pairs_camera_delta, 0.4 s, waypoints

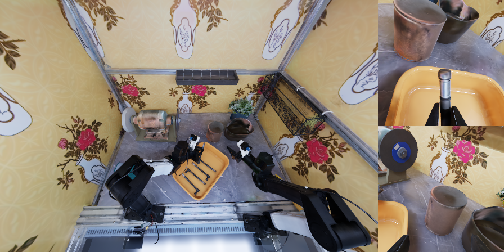R 259 110 720, -53 -59 61, 80 -58 13, 64. L 77 149 766, 77 -14 62, 63 27 -73, 10. Camera 796, 0 -64 -77

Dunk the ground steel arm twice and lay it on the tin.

R: position x=-46 y=-20 z=-4 rotation rx=+14.8 ry=+1.4 rz=-14.6 grip=-1 | L: position x=-32 y=-49 z=-15 rotation rx=+0.0 ry=-1.3 rz=-26.9 grip=-10
